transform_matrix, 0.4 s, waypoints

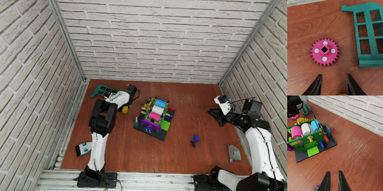R 305 -284 251, 64 54 -54, 64 -76 0, 15. L 450 279 63, 30 61 -74, 93 -35 9, 40. Camera -111 93 905, 61 -2 -79, 2 -100 4
right matrix: 0.414 0.644 0.643 0.305 0.354 -0.765 0.539 -0.284 0.838 0.004 -0.545 0.251; gripper: 0.015
left matrix: 0.205 0.933 0.296 0.450 0.714 -0.349 0.607 0.279 0.669 0.087 -0.738 0.063; gripper: 0.040

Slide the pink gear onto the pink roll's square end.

right matrix: 0.413 0.645 0.643 0.305 0.354 -0.764 0.539 -0.284 0.839 0.005 -0.544 0.251
left matrix: 0.221 0.941 0.256 0.441 0.662 -0.338 0.669 0.310 0.716 0.022 -0.698 0.056; gripper: 0.041
